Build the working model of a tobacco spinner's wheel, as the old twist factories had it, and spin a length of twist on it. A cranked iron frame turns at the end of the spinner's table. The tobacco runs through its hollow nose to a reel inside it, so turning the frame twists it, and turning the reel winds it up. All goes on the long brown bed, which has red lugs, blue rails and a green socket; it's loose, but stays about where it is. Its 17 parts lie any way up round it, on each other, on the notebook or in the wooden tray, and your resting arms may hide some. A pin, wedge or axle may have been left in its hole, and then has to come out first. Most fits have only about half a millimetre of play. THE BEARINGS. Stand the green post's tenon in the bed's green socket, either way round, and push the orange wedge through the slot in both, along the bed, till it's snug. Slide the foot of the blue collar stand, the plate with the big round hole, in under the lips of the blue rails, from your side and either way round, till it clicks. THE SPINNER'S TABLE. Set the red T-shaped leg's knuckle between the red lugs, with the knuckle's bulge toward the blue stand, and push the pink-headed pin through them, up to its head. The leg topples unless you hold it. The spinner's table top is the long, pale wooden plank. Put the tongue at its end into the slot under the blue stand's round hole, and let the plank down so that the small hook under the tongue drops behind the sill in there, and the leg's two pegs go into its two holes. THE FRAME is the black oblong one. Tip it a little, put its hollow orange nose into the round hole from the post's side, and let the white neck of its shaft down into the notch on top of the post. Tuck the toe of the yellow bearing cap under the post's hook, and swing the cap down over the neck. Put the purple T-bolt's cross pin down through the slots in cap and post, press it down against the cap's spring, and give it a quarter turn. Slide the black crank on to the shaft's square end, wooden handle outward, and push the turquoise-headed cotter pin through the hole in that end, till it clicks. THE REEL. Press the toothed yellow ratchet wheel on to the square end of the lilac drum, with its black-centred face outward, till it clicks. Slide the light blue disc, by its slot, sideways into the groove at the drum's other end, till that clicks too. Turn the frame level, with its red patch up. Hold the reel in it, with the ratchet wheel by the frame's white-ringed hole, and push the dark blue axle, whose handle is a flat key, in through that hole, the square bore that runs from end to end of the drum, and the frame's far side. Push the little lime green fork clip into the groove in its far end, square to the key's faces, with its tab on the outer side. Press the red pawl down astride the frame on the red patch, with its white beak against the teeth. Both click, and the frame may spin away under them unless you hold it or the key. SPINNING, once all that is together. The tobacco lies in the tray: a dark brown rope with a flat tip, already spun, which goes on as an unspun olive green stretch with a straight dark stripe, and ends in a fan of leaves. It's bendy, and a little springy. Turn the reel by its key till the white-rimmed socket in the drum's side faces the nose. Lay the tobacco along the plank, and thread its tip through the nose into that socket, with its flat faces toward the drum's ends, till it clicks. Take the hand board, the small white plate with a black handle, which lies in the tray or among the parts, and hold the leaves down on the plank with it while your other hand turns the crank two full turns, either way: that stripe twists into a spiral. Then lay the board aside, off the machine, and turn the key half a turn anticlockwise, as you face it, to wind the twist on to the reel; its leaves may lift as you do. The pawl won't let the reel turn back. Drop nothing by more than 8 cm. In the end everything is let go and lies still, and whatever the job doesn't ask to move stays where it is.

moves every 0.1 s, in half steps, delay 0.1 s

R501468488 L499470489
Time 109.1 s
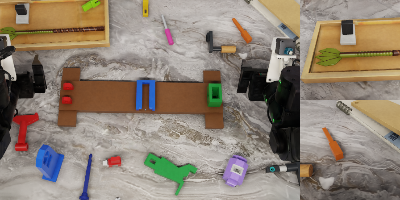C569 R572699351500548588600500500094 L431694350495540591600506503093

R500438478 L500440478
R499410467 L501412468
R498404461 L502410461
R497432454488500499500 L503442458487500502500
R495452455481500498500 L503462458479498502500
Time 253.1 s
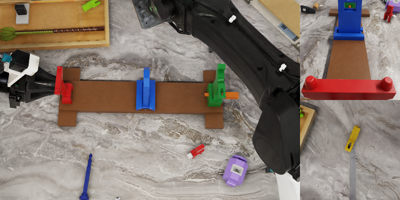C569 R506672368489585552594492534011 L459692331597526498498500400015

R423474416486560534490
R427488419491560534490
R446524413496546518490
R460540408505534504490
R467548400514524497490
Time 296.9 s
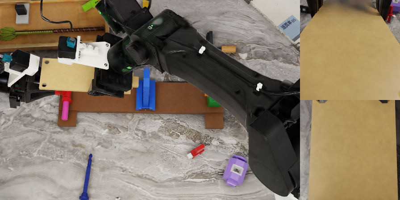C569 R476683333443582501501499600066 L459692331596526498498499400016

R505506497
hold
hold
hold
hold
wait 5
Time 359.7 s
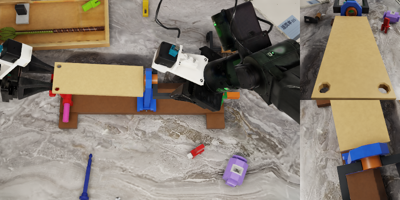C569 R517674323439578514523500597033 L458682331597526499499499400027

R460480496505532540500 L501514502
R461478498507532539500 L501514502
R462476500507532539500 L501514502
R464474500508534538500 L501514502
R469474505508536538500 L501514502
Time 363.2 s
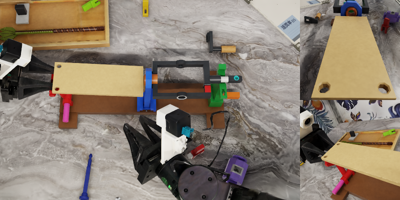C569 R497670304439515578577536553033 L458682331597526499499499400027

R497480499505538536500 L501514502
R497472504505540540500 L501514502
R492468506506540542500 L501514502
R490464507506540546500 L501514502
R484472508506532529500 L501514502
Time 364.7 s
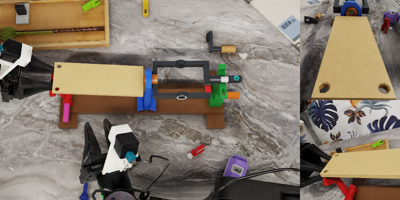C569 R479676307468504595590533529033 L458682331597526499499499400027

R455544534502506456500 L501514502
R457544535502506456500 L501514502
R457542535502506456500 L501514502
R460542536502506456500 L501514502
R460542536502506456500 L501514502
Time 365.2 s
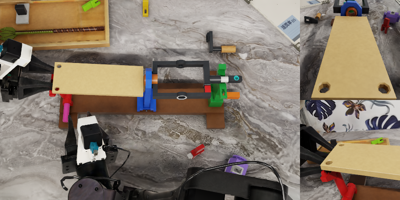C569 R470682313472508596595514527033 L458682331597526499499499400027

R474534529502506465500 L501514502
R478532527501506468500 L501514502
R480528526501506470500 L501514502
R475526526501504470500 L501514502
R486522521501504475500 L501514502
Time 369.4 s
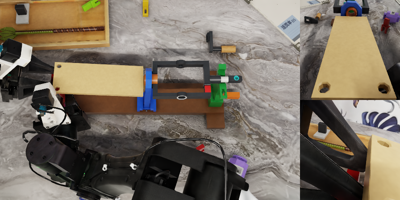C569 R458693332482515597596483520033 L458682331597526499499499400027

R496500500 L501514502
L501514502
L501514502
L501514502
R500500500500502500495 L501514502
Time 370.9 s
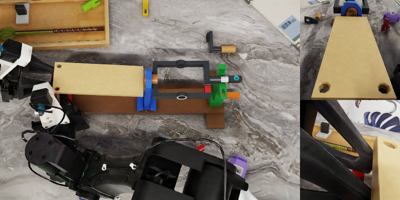C569 R458693332482515597596483521016 L458682331597525499499498400027

R500500500500500500507 L501514502
L501514502
L501514502
L501514502
L501514502
L501514502
L501514502
L501514502
L501514502
L501514502
L498508501
L497502499
L496496497501500502500
L495494496
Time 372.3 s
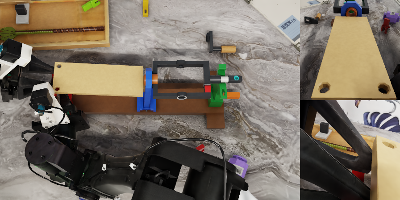C569 R458693332482515597596483521016 L458682331597525499499499400027

R502500499500498504500 L496494497
R502498499502498508500 L496494497
R504498498504498512500 L496496497
R504498498504498516500 L496496497
R504498498505500518500 L495496498
R506498499503500519500 L495496498
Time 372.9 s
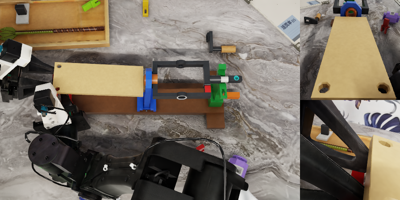C569 R458693332480514597597487521016 L458682331597525499499499400027

R506498499501500520500 L495496498
R506498499501500520500 L495496498
R506498499500500522500 L495496498
R506498499500500522500 L495496498
R506498499501500520500 L496498497
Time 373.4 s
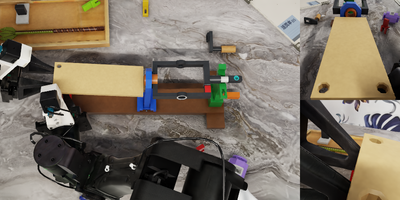C569 R459692332479511597597494522016 L458682331597525499499499400027

R504498500501500515500 L498498496
R503498501501500511500
R503500501500500509500
R502500499499500507500
R500500500
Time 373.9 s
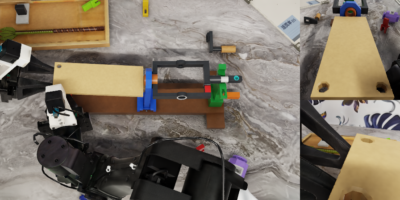C569 R459692332479510597598499521016 L458682331597526499499499400027

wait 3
L496500502499498498500
L492502502499496498500
L489502501500494500500
L489502501500492500500
L487502502502492499500
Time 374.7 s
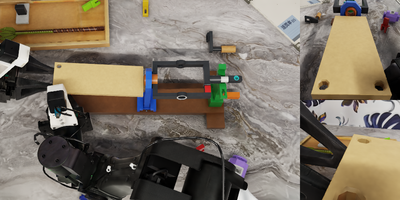C569 R459692332479510597598501521016 L457681330596526500500499400027

L487508505502492499500
L479526504502492504500
L472536503499492507500
L475536504502494508500
L476534506505496509500
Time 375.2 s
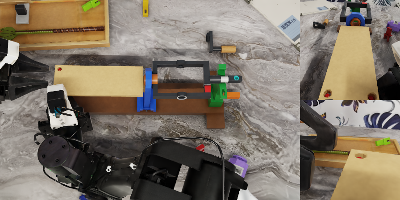C569 R459692332479510597598501521016 L454677331597522507508497400027

L478534505505496509500
L475536504505494509500
L474534502505494511500
L478536505505496511500
L483536506505498511500
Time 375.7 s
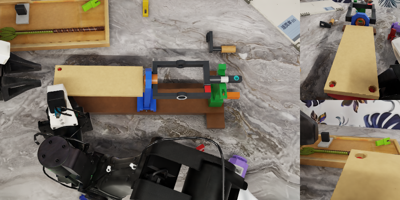C569 R459692332479510597598501521016 L451676330597522512513497401027

L489540505504502512500
L491540505504502512500
L491540505505502511500
L491540505505502511500
L492536502503502510500
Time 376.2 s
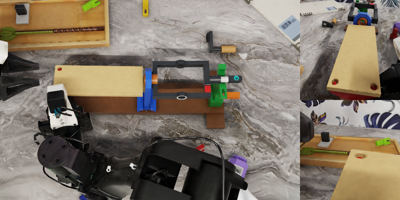C569 R459692332479510597598501521016 L451676331597522513514498401027

L492532502501502511500
L496528500499502507500
L497522499
L499514498
L499506498
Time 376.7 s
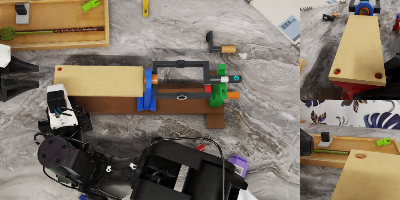C569 R459692332479510597598501521016 L450680331596526513513500401027

hold
hold
hold
R500500500500500500518
R500500500500500500518
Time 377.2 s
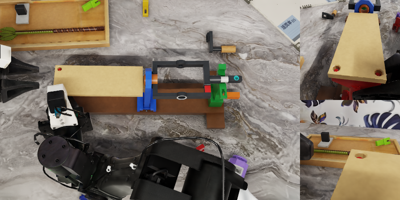C569 R459692332479510597598501521019 L450681331596526512513500401027

R500500500500500500511
hold
hold
hold
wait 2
R509496469 L505468504489498514500
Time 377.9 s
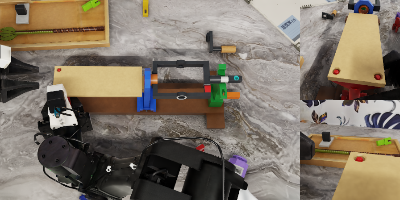C569 R459692332478510597598501522033 L450681331596526512513500401027

R517494437 L507438510482494530500
R536490434498500496495 L505418511486494530500
R542468438500498500495 L503408514496496522500
R551442463502498504494 L497444504505500497500
R562440481501498502494 L495480491510504477500
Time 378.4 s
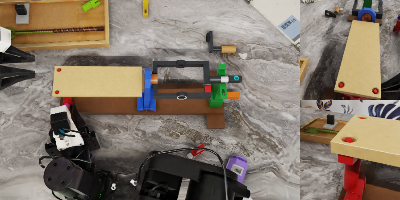C569 R463697321475515596596494526028 L450670332592536513515497401027

R563446488501498502494 L499494489510506477500
R558452486500494500494 L500492496511502481500
R554454486499492498494 L504482500511502490500
R552456482498488496494 L505478502511500495500
R552456482498488496494 L504480503509500495500
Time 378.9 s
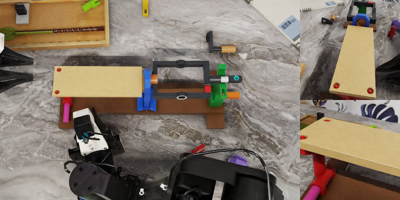C569 R476692318473518595595490529018 L449670331595529511513497401027

R552462482497488495494 L504482503507500496500
R552466482498488492495 L504484503505500497500
R553470482497488490495 L502486504
R555472481497488490495 L502488504
R555474481497488490495 L502490504
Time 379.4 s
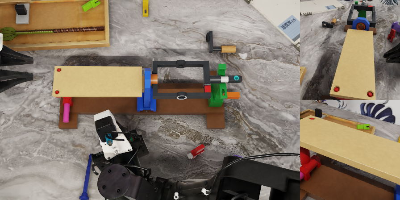C569 R486688315468522592592485536005 L449669331596526512513498401027

R555476481497488490500 L501492502
R556478482496488488500 L498494501
R556478482496486488500 L498498501
R555480481498486487500
R555482481497486486500
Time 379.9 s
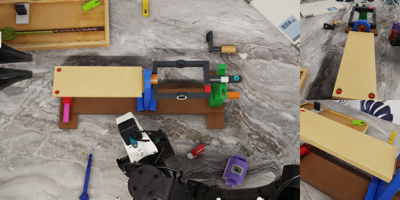C569 R497684312463527589588481543000 L449668331596526512513500401027

R553484484496486484500
R552482491494486485500
R551484494494486485500
R550486497493484486500
R546488499490482485500
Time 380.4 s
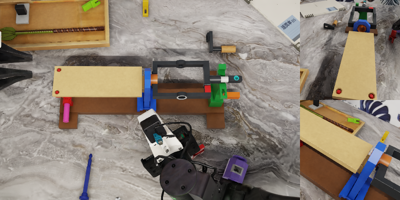C569 R507679311459531586584477549000 L449668331596526512513500401027

R544486502488480486500
R539486505486480487500
R521496498490482489500
R504500491494484492500
R492498488498488496500
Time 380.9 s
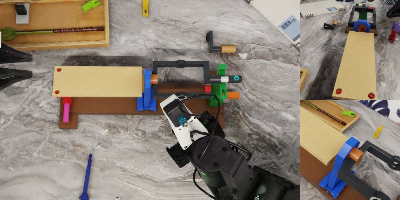C569 R517676314456539581580476555000 L449668331596526512513500401027

R492490493500492500500
R494482496502496504500
R495480498505496504500
R496478500505498504500
R496480502505498504500
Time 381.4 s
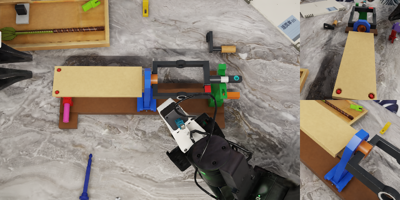C569 R516677313454542578577475559000 L449668331596526512513500401027

R496486502
R498494501
hold
hold
R512488510497496499500
R522476520493492499500
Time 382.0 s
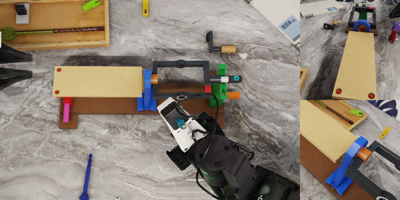C569 R515675313453541578576475560000 L449668331596526512513500401027

R530466527489488497500
R528468524487484493500
R525484514483478489500
R525496510480476488500
R524498508480474488500
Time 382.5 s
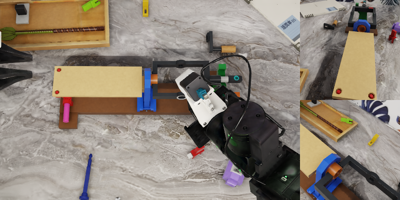C569 R522665321451542576576477561000 L449668331596526512513500401027

R523494506478474489500
R522496504479472490500
R522504504478474489500
R522520500477472490500
R523528497477470490500
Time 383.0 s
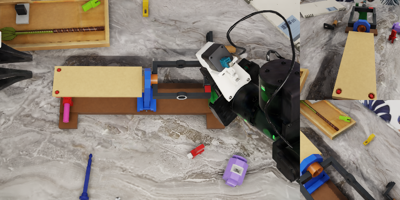C569 R530658327446549569569479569000 L449668331596526512513500401027

R525532496477464490500
R525534496478458491500
R525538492478454493500
R524544485478452493500
R525550478479452495500
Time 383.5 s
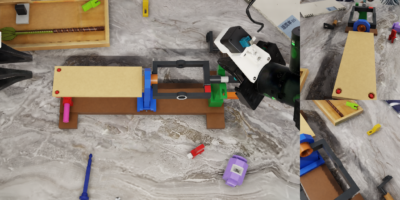C569 R539661332440558555556482581000 L449668331596526512513500401027

R525552478479452495500
R527554477479452498500
R528552476479452498500
R529550474479452498500
R527550470478452500500
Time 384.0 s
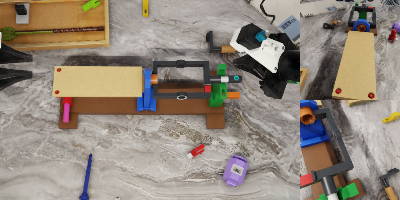C569 R547668335434566535535486593000 L449668331596526512513499401027

R524546468476456501500
R520542465477460503500
R516534460478466505500
R504524460480476506500
R502520461479480506500
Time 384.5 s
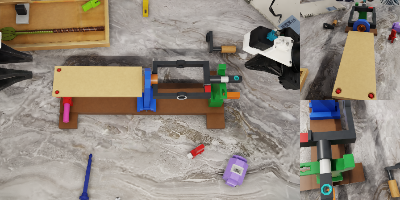C569 R554675337431571517513489598000 L449668331596526512513499401027

R500518464479484506500
R505520470477486507500
R507524470476488506500
R507522470476488506500
R507522470476488506500
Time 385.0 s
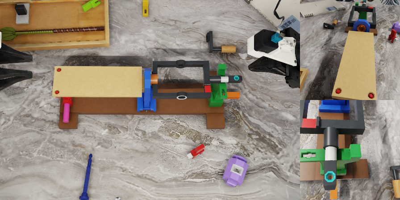C569 R556677337431571510504490599000 L449668331596526512513499401027

R504520469476490506500
R501518466478494505500
R497514463478498505500
R495512464478500505500
R496512466477500503500
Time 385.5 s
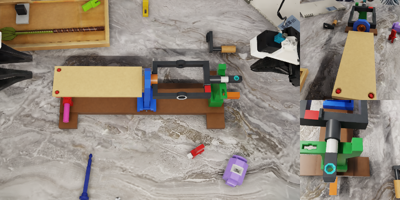C569 R558678337430571506499491600000 L449668331596526512513499401027

R496512466477500503500
R495512469479500504500
R496512475482500505500
R497510481487500502500
R498506487492500502500
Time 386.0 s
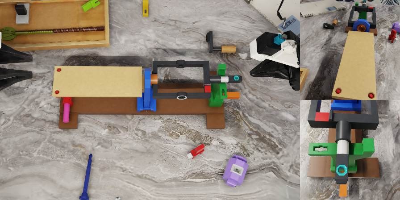C569 R557679334429571501499498600000 L449668331596526512513499401027

R499504494
hold
hold
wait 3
R493504499
R487508497
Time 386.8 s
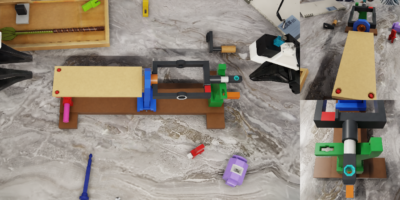C569 R557680333429570499499501600000 L449668331596526512513499401027

R484510499
R484504504
R481500507
R481496507506500499500
R484492508506500499500
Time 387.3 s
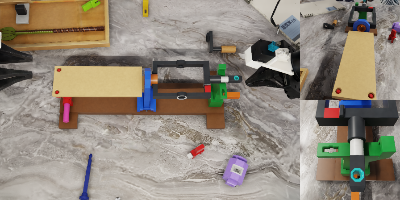C569 R556683331429570497499504600000 L449668331596526512513499401027

R487488509506502499500
R488486508506502499500
R488486508506502499500
R488486506506500499500
R489486505509500500500
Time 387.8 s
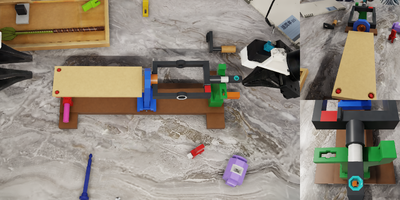C569 R554684332429570497499504600000 L449668331596526512513499401027

R492486506509500500500
R492484506509500500500
R493482508509500500500
R493482508509500500500
R495482507507500501500
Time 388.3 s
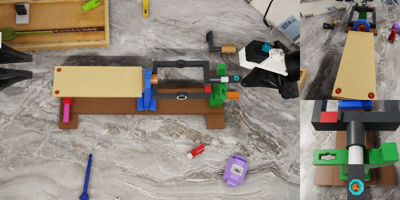C569 R553684331429571497499504600000 L449668331596526512513499401027

R496484506
R497490504
R497494504
R497494504
R497494504
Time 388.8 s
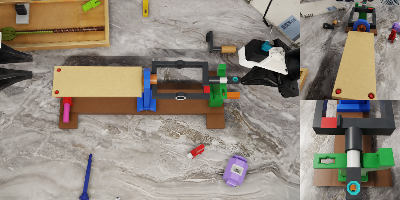C569 R553682332429571498499502600000 L449668331596526512513499401027

R499496503
R500496504
R499496503
hold
hold
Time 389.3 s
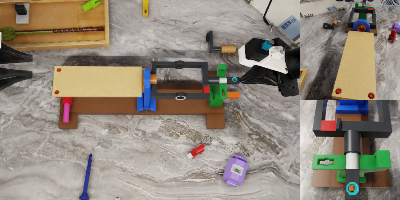C569 R553682332429571499499501600000 L449668331596526512513499401027

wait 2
R511500499
R520498499
R524498499
R526500498
R524504494
R523508493
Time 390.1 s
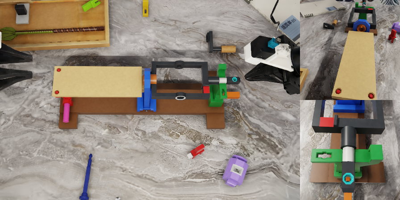C569 R555680333429570501499498600000 L449668331596526512513499401027

R522512491493498499500
R520514492493498499500
R515516490493498499500
R511520490490498498500
R509520491490500498500
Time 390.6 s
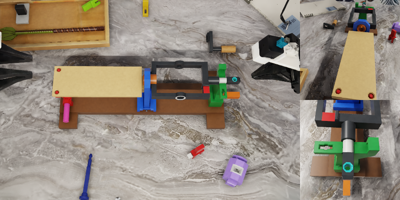C569 R558678333429570502499496600000 L449668331596526512513499401027

R507520492490500498500
R508520494490500498500
R508520494490500498500
R508520494490500498500
R506514495495500498500
R504508495
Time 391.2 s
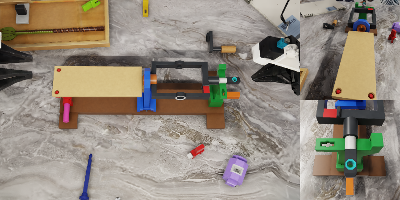C569 R558680333428570500499500600000 L449668331596526512513499401027

R503504496
R501504497
R501502497
hold
hold
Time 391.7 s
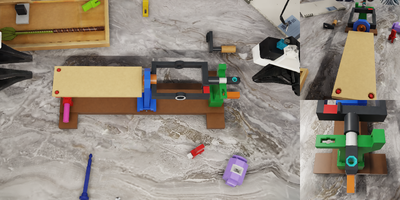C569 R559681333429571499499500600000 L449668331596526512513499401027

R504540498500508518500
R511578499502518535500
R513610503503526550500
R511614517511528557500
R495574530521522545500
